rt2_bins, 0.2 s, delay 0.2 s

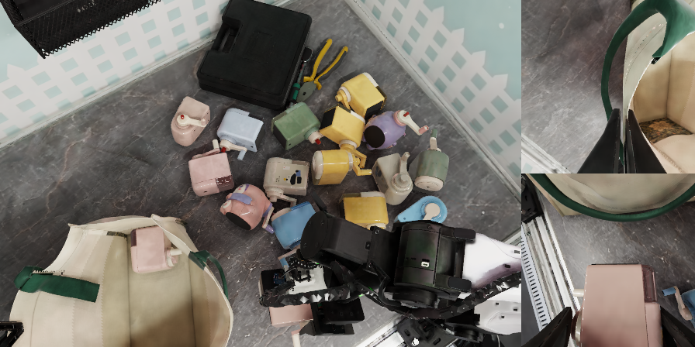R 159 -73 150, 5 55 -83, 90 -39 -20, 77. L 340 292 198, 16 -47 -87, -49 -80 34, 3. Camera 160 1 820, 29 -18 -94, -53 -85 0

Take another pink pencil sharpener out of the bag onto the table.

0 129 128 120 128 124 130 66 128 128 128 128 128 128 255
